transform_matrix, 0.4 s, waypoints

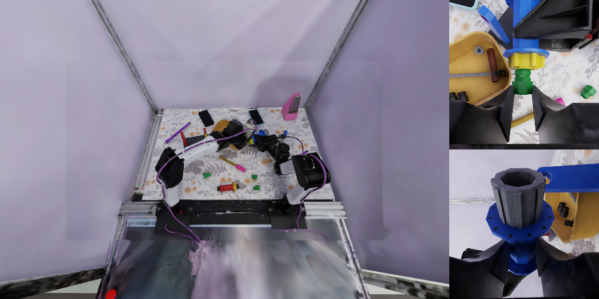R 375 -152 160, 87 48 -3, -3 -2 -100, 34. L 336 -83 168, 44 -64 -63, -85 -52 -6, 27. Camera -174 11 958, 51 2 -86, 1 -100 -2
right matrix: 0.485 -0.029 0.874 0.375 -0.875 -0.018 0.484 -0.152 0.001 -0.999 -0.034 0.160; gripper: 0.034
left matrix: 0.293 -0.850 0.438 0.336 -0.560 -0.524 -0.642 -0.083 0.775 -0.057 -0.629 0.168; gripper: 0.027

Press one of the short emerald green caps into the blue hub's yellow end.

right matrix: 0.484 -0.028 0.874 0.374 -0.875 -0.016 0.484 -0.149 0.000 -0.999 -0.032 0.160; gripper: 0.000
left matrix: 0.293 -0.853 0.432 0.335 -0.560 -0.519 -0.646 -0.085 0.775 -0.053 -0.630 0.166; gripper: 0.000
